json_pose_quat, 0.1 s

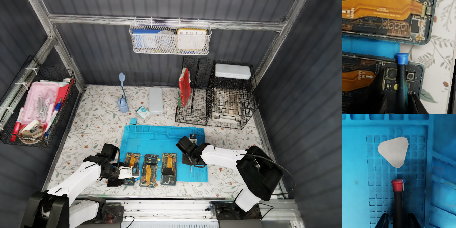R 252 -119 22, 34 -3 -94, -5 -100 1, 21. L 152 214 26, 1 -35 -94, -100 -3 0, 28. Camera -95 23 932, 57 -4 -82, -3 -100 3
{"right": {"position": [0.252, -0.119, 0.022], "rotation": [0.009, 0.985, -0.026, 0.171], "gripper": 0.021}, "left": {"position": [0.152, 0.214, 0.026], "rotation": [0.122, 0.705, -0.687, 0.129], "gripper": 0.028}}

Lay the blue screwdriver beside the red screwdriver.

{"right": {"position": [0.251, -0.118, 0.026], "gripper": 0.022}, "left": {"position": [0.150, 0.215, 0.027], "rotation": [0.123, 0.706, -0.687, 0.120], "gripper": 0.000}}
